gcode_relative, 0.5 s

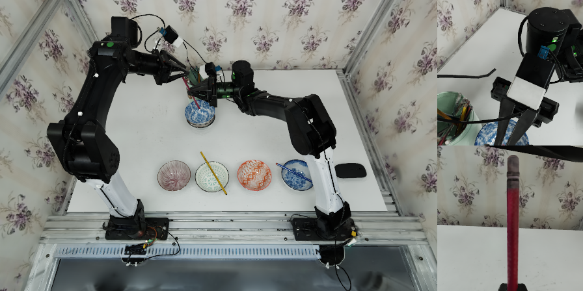R 416 132 207, 0 100 -4, 100 0 5, 4. L 403 144 314, 34 -81 -48, -92 -40 3, 23. Camera -179 29 818, 52 1 -85, 0 -100 -1

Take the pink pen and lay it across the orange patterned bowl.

T1 G91 G1 X-21.4 Y-46.4 Z-10.8 A-6.3 B5.4 C-2.4 S0.0
T2 G91 G1 X7.1 Y10.5 Z0.9 A3.0 B2.7 C5.9 S23.6
